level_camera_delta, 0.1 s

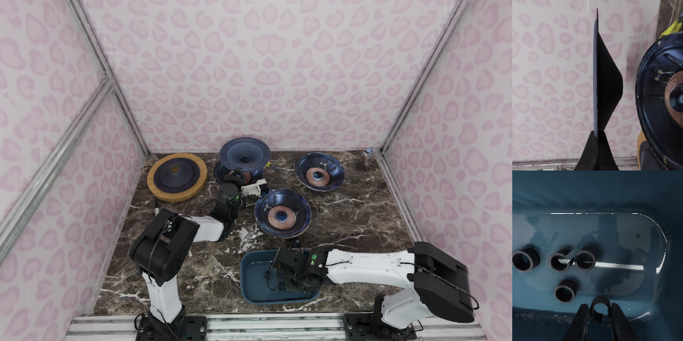R 129 864 241, -11 99 13, 99 10 7, 19. L -61 712 586, 11 6 99, 0 100 -6, 2. Camera 906, 0 77 64, 100 0 0

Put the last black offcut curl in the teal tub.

R489505503502499505496 L500500500500500500499
